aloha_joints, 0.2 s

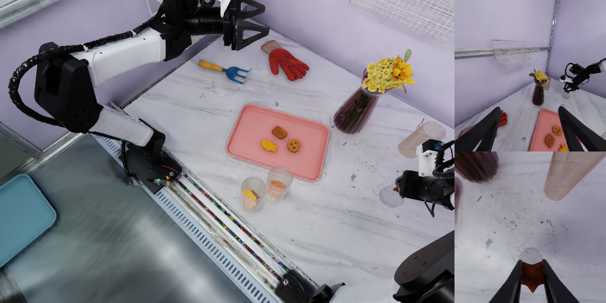R joints -7 101 67 -31 -16 -33, 405 -300 74, 42 24 -88, 50 -87 0, 31. L joints 5 67 49 17 51 -1, 360 202 344, 70 -72 -1, -72 -70 2, 83. Camera -89 -114 716, 33 33 -88, 68 -73 -2
[0.091, 1.178, 0.862, 0.303, 0.885, -0.020, 0.88, -0.113, 1.765, 1.161, -0.549, -0.287, -0.571, 0.33]

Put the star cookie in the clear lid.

[0.091, 1.178, 0.862, 0.303, 0.885, -0.020, 0.90, -0.114, 1.806, 1.131, -0.503, -0.284, -0.570, 0.28]
